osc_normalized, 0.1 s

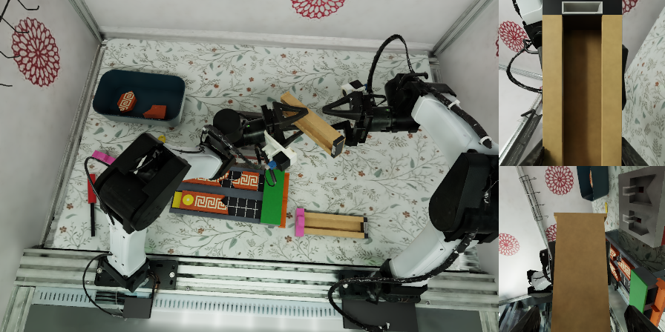R 360 -140 202, -1 98 -17, -19 -17 -97, 74. L 362 -80 193, 27 -96 10, -21 -15 -97, 56. Camera 25 37 800, 34 0 -94, 5 -100 2

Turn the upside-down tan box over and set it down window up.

[0.025, -0.056, 0.001, 0.003, -0.005, -0.032, -0.62, -0.024, -0.012, -0.025, 0.037, 0.046, 0.008, 0.16]
